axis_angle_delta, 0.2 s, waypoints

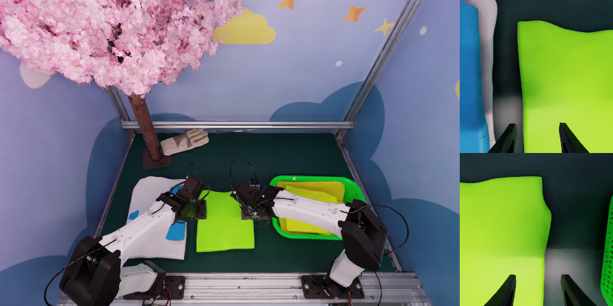R 242 -41 80, 35 4 -94, 1 -100 -4, 51. L 243 168 79, 34 -17 -92, 1 -98 19, 46. Camera -120 54 879, 64 -1 -77, 0 -100 1

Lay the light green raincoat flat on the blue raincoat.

right position: 0.0 0.0 -0.4; rotation: -1.00 0.01 -0.01 0.8; gripper: 5.2
left rotation: -0.06 0.41 -0.91 0.7; gripper: 4.6
